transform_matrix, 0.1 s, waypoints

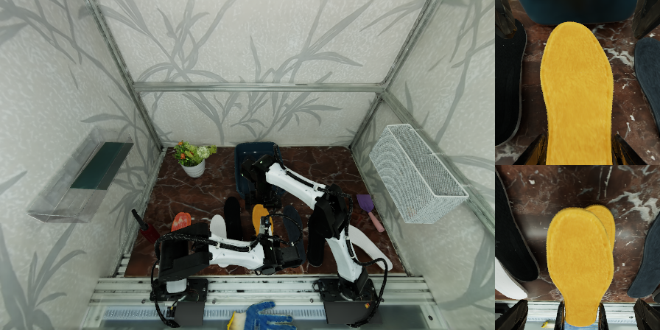R 263 -3 120, -20 1 -98, 2 -100 -1, 93. L 171 -6 76, 71 1 -70, 2 -100 1, 57. Camera -119 57 878, 64 0 -77, 0 -100 0
right matrix: 0.980 0.023 -0.198 0.263 0.025 -1.000 0.006 -0.003 -0.198 -0.010 -0.980 0.120; gripper: 0.093
left matrix: 0.702 0.019 0.712 0.171 0.020 -1.000 0.006 -0.006 0.712 0.010 -0.703 0.076; gripper: 0.057

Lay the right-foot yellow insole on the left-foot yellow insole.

right matrix: 0.976 0.023 -0.218 0.260 0.022 -1.000 -0.007 -0.005 -0.218 0.002 -0.976 0.119; gripper: 0.094
left matrix: 0.706 0.019 0.708 0.172 0.019 -1.000 0.007 -0.006 0.708 0.008 -0.706 0.076; gripper: 0.042
